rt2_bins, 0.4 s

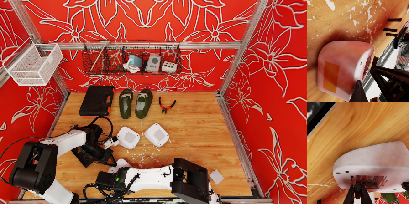R 136 82 50, 43 7 -90, 56 76 33, 9. L 192 146 67, -27 -66 -70, -25 -66 71, 0. Camera -110 -45 873, 67 0 -75, 0 -100 0

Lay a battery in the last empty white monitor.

0 130 129 125 131 126 128 255 128 128 128 128 128 128 255
